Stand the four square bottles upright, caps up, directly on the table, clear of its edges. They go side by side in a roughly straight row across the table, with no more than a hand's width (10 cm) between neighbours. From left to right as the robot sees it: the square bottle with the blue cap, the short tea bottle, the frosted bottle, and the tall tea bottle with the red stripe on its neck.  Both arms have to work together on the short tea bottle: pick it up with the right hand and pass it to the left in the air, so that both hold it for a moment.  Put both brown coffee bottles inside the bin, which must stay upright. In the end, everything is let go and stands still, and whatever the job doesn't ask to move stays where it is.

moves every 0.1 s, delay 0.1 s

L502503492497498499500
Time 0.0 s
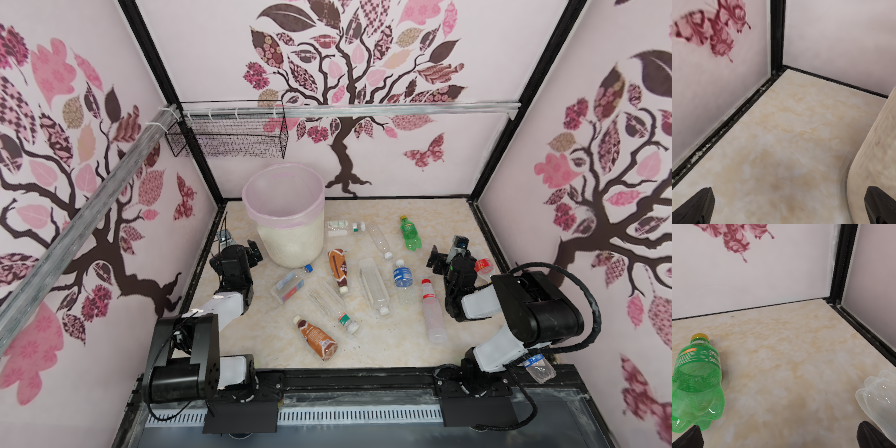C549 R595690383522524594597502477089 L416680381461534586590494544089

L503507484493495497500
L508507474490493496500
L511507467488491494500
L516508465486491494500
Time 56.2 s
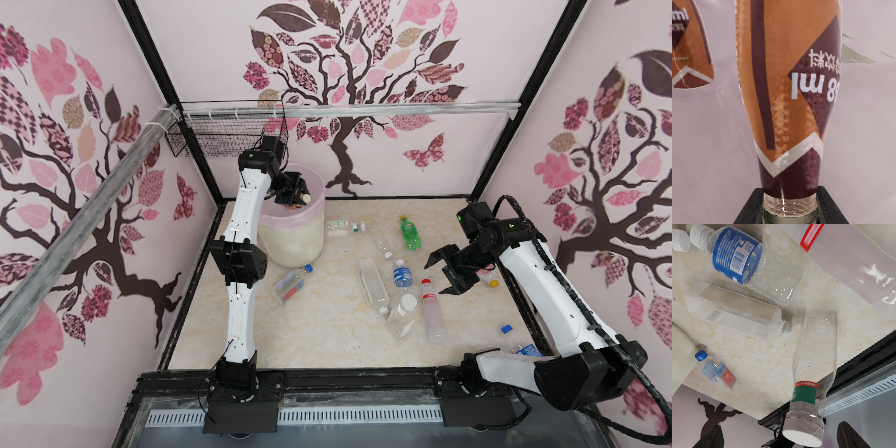C549 R563662337459591510542529414065 L475657410548582531527453584028

L499547499491501509500
L499548498492502511500
L500540496494503510500
L501535495495503509500
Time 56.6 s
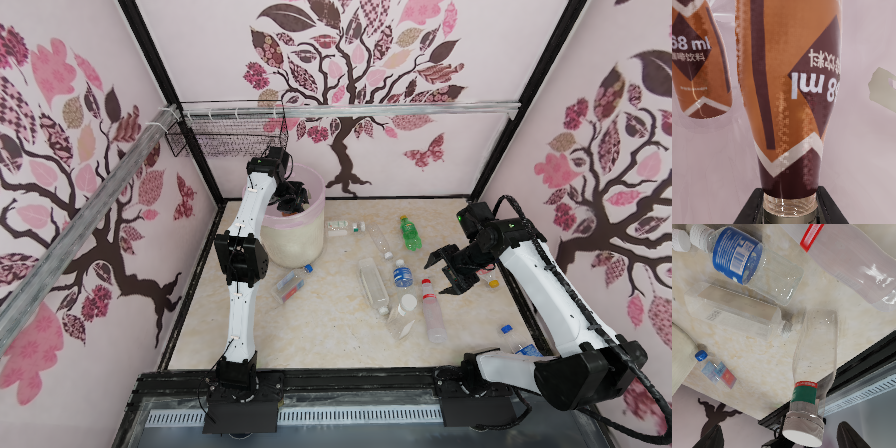C549 R563662337459591510542529414065 L474670412542587525530461587028

L499532494496503508500
L498528493496503508500
L498522493497502507500
L499514493498502506500
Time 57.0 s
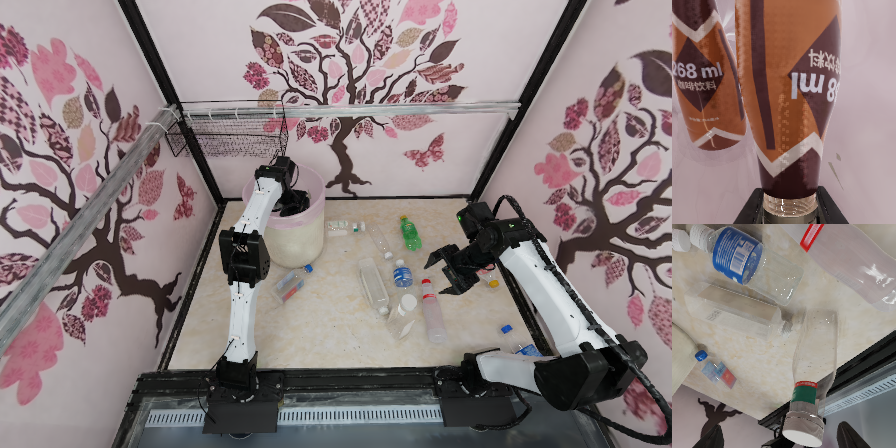C549 R563662337459591510542529414065 L473679412536591521535466587028

L500514491497502505500
L500511490497502504500
L500511489496502504500
L500510488496502504500
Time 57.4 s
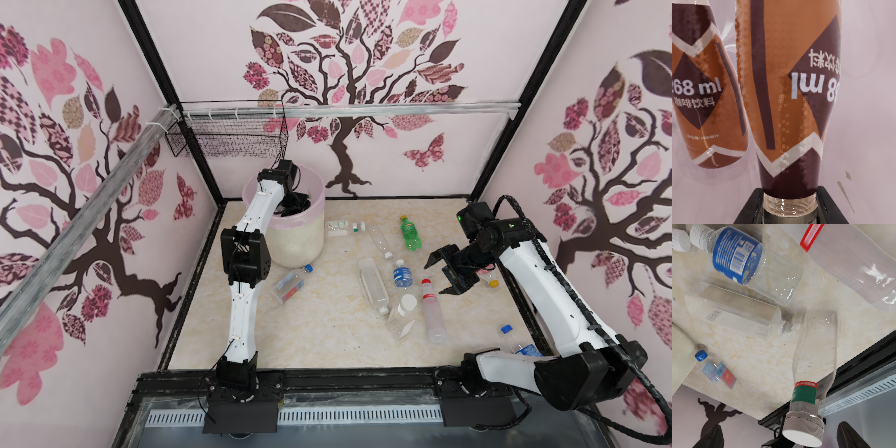C549 R563662337459591510542529414065 L473683413534592521538466586028

L500510487496501504500
L501511487495501503500
L501506487496501503500
L501501489497501502500
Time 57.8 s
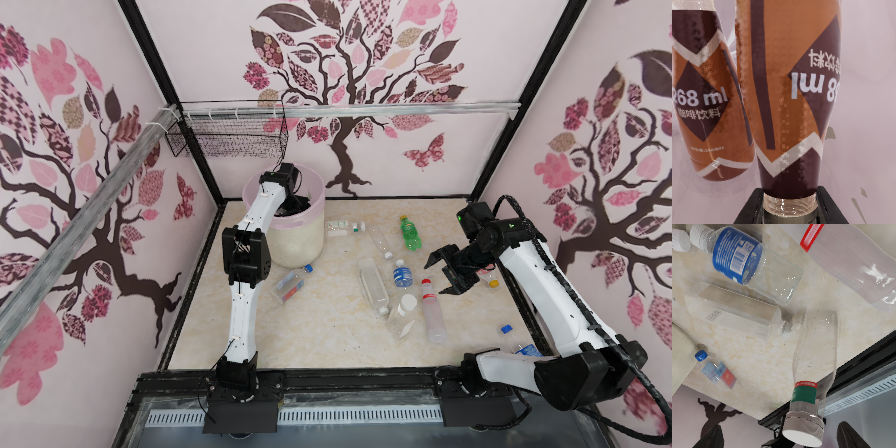C549 R563662337459591510542529414065 L473687412532593520539468586028

L501501488497501502500
L501501487496500502500
L501501487496500502500
L501499487496500502500
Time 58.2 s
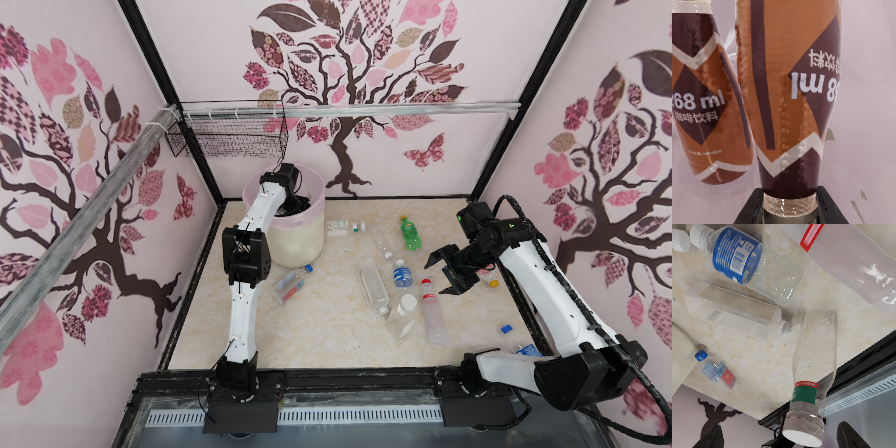C549 R563662337459591510542529414065 L473687413532593520540468586028

L501498488496500501500
L499496490
L498495493
L498495496
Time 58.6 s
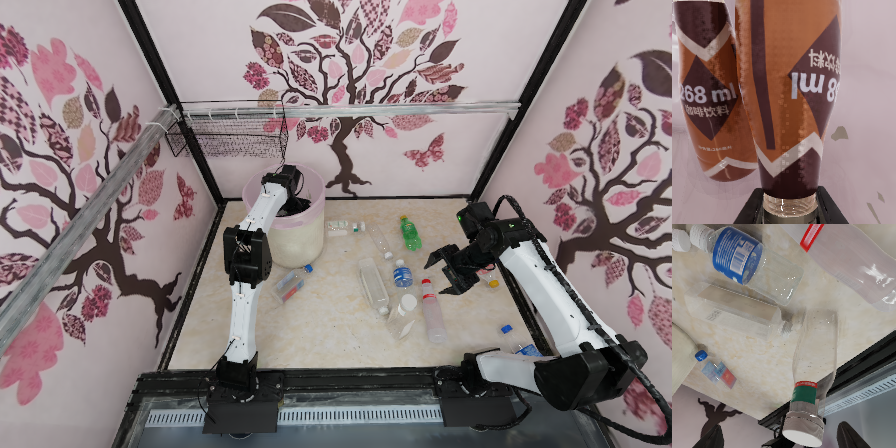C549 R563662337459591510542529414065 L473688410530594517541471587028

L499496499
L500498500
hold
hold
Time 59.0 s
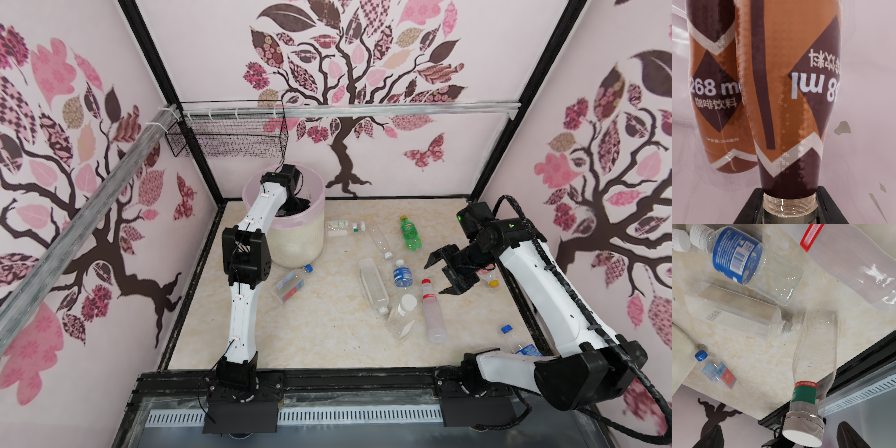C549 R563662337459591510542529414065 L473687409530594516541472587028

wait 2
R506502502503496496500 L500500502501500500520
R513505505505493492500 L500500502501500500520
R522508509509489488500 L499488504504501502513
R528510512511486484500 L498477506507503504500
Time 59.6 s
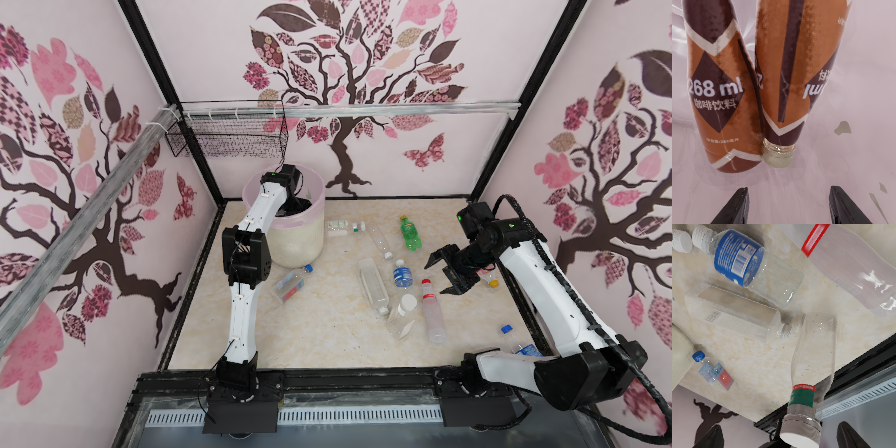C549 R565663338461591511545530416065 L473687409530594517541472587047

R529511513511485484500 L498463508511505504500
R527511514511485484500 L499454508513507505500
R525510514511486486500 L499455505513507505500
R523509514511487486500 L498455503513508506500
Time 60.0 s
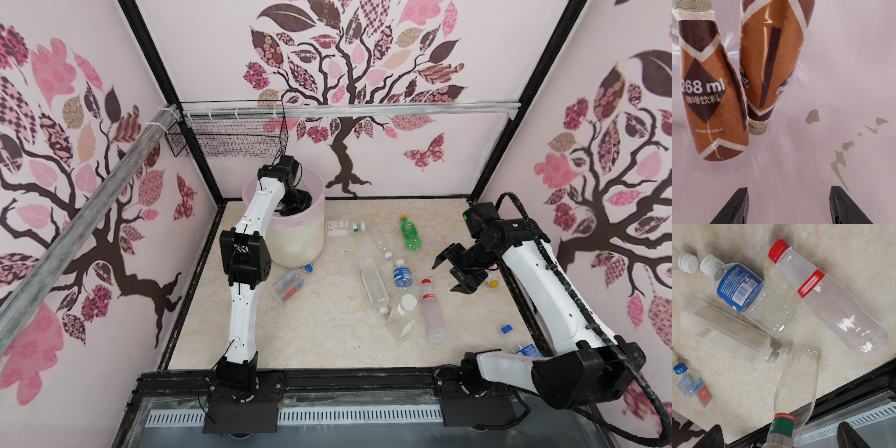C549 R572665340471595515559530425065 L473676412528592526543463582047

R523508514511487486500 L497457500513508506500
R523506515512487486500 L496456500513508506500
R524505516512487486500 L497454496514509507500
R524505516512487486500 L498452493514509508500
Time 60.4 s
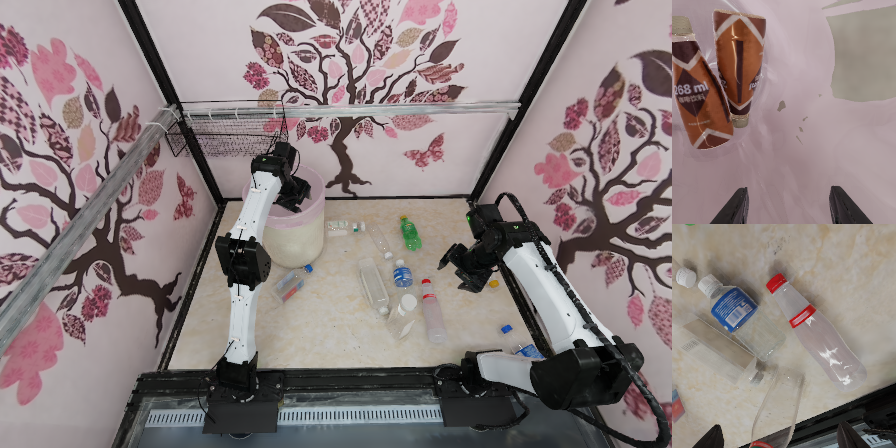C549 R578668343480596519570528435065 L472662413526589537549454574047

R524504516512487486500 L500455490513509508500
R524504516512487486500 L503456486513509509500
R524503517513487486500 L505460481511508509500
R523503517512487486500 L506462479511508510500
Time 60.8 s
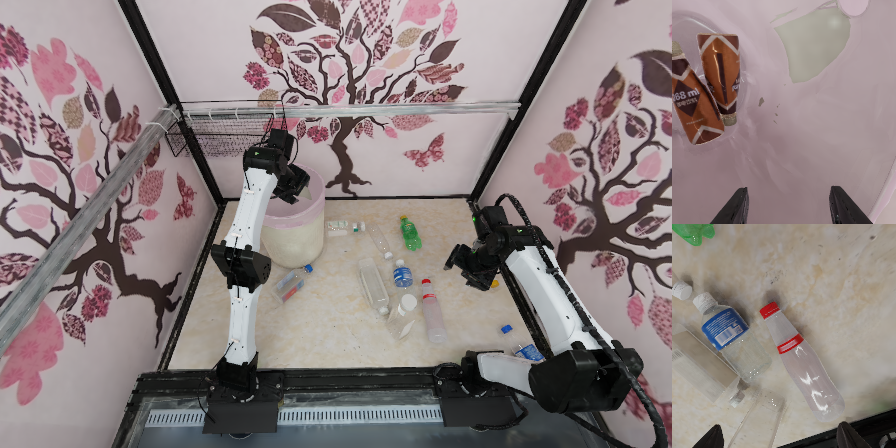C549 R584670345487596525580525445065 L472647410525585547557448563047

R523502518512487486500 L510465477510508510500
R523502518513487486500 L513468476510507511500
R523501518513488486500 L515471475509507511500
R523501518513488485500 L519480474508507511500
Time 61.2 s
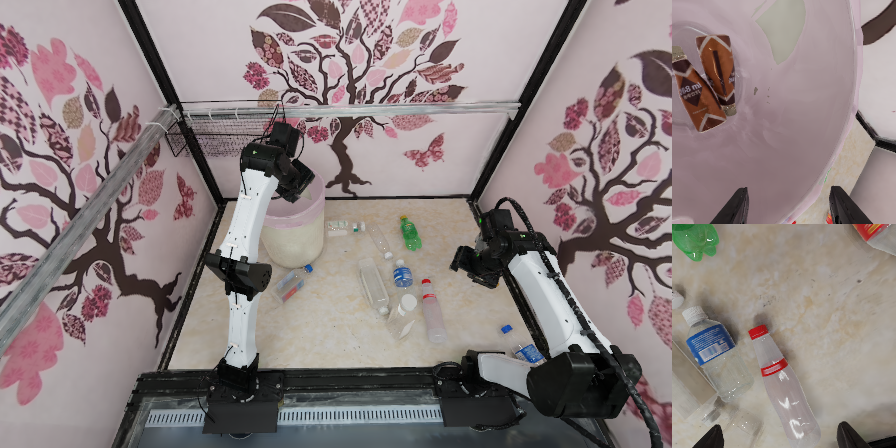C549 R590672348495595532589519458065 L478634400522581554567447553047

R523499520513488485500 L521488474506507511500
R523499520512488485500 L523494475505506511500
R521498519512489486500 L527500482505506510540
R519498518512490487500 L529510486503505510540
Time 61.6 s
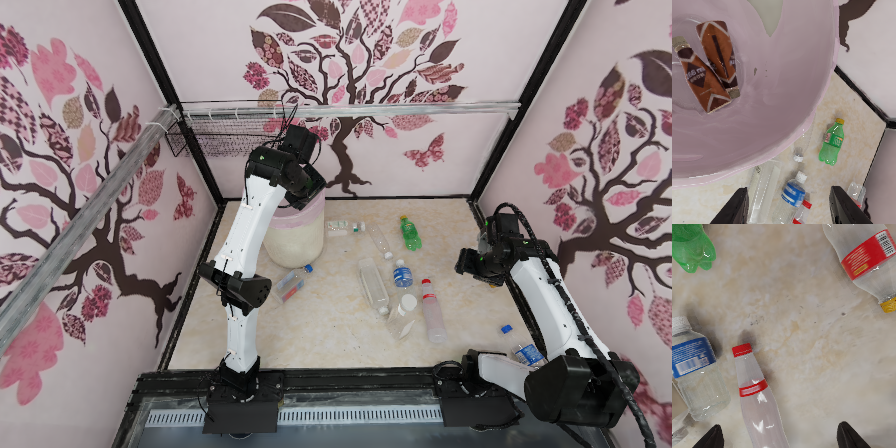C549 R595674350500593538594513468065 L485631388519582554575452546057

R518498516511491488500 L529517487501504510522
R515496514510494490500 L520512496502502507500
R513495514509495492500 L519514496502501506500
R513495513508496492500 L520516493503502505500
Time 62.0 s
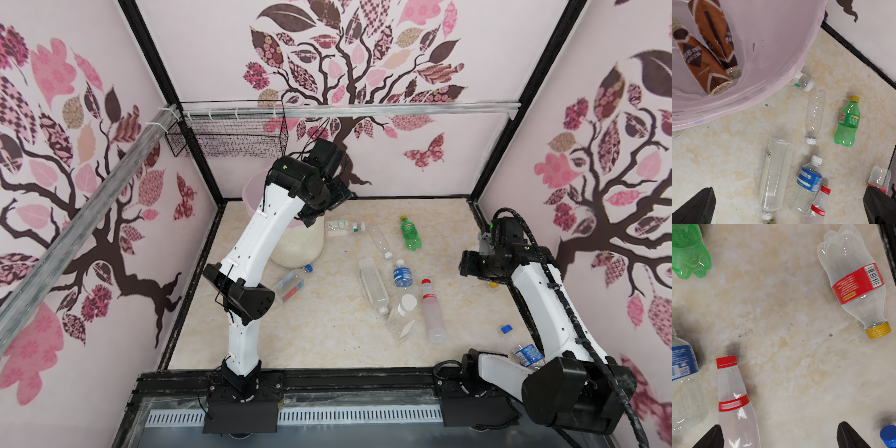C549 R599675352504590543597507477065 L495635380516584551582460540088

R514496512508497492500 L525521488502502507500
R511497510507498494500 L522514493503502504500
R508496509507499495500 L522514496503502504500
R507494509506499496500 L521520495502501505500
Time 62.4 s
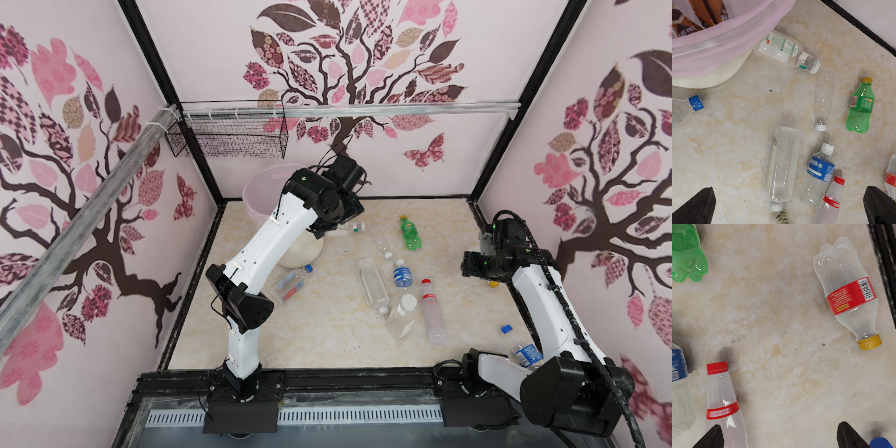C549 R601675353506589545598504480065 L502641374514586549587466537088

R506494509506500496500 L524525491501502506500
R506494508505500497500 L520519494502502504500
R505495508505501497500 L519520494502501504500
R505496506504501497500 L519523493502501504500
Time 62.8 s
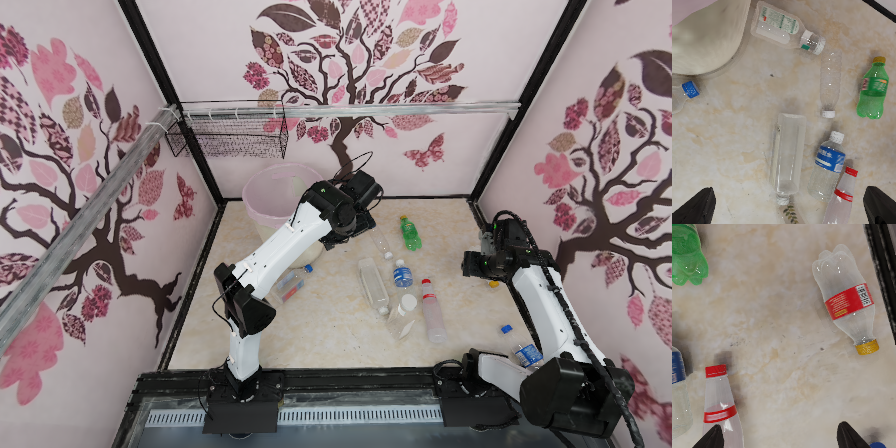C549 R602675354507588547598502481065 L508649369511588546590471534088

R503497504503501498500 L522528490502502505500
R502498502 L519521493502502504500
L519521494502501504500
L520525494502501504500
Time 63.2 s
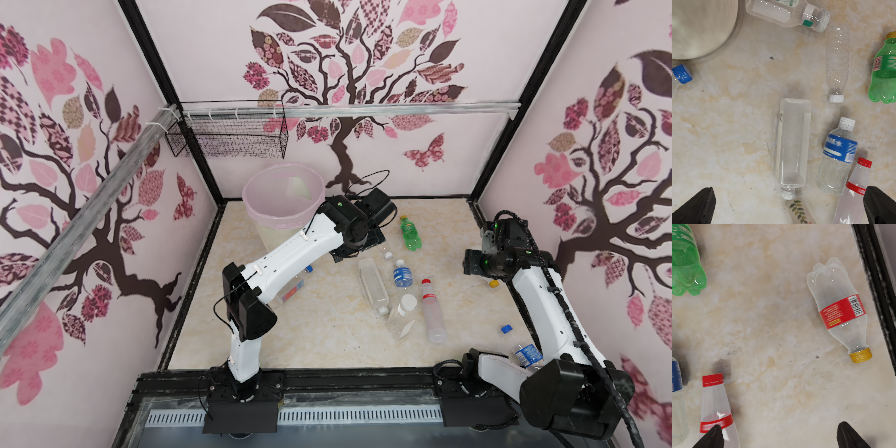C549 R603674356509586550598501481065 L514655363509589545592476530088

L522536491501502506500
L518532493500501506500
L519533495500501506500
L520538495501501507500
